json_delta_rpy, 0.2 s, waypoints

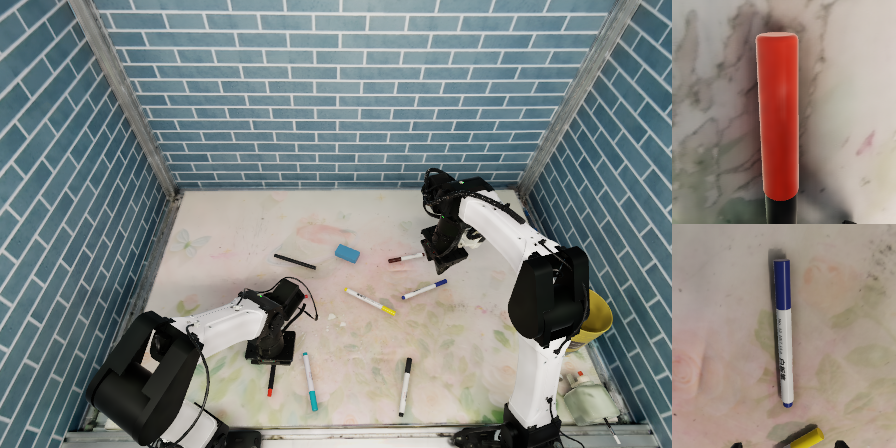R 373 -195 126, 0 1 -100, -94 -34 0, 39. L 186 190 14, 0 -1 -100, -6 -100 1, 39. Camera -117 61 880, 63 -2 -77, -1 -100 1

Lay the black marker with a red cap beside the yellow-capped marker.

{"right": {"grip": 0.44}, "left": {"position": {"x": -2.3, "y": 1.9, "z": -0.7}, "rotation": {"roll": 0.7, "pitch": 0.3, "yaw": 0.0}, "grip": 0.44}}
